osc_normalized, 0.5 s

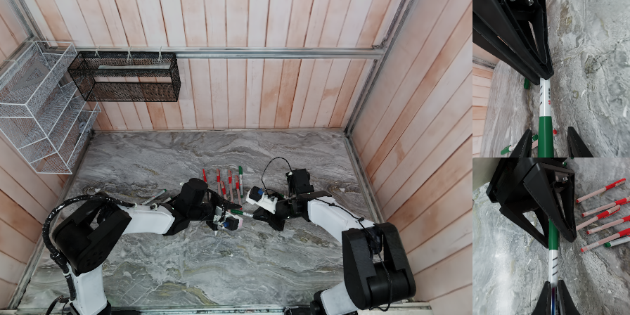R 284 -137 88, 19 71 -68, 96 -28 -2, 9. L 306 -72 72, 22 -85 -48, -69 21 -69, 35. Camera -129 -61 878, 64 -1 -77, -2 -100 0

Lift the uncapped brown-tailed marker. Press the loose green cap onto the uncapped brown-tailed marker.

[0.001, -0.224, -0.023, 0.000, 0.005, -0.014, 1.00, 0.072, 0.236, 0.142, -0.015, 0.022, 0.043, 0.25]
